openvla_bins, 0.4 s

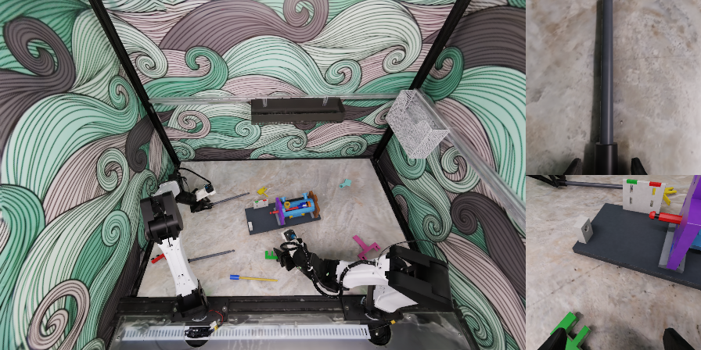R 80 279 843, -52 -22 82, 82 -41 41, 69. L -265 143 1040, 60 31 73, 35 72 -60, 36. Camera 905, -2 -64 -77

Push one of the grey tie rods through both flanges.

128 128 128 128 128 128 189 128 128 128 128 128 128 97
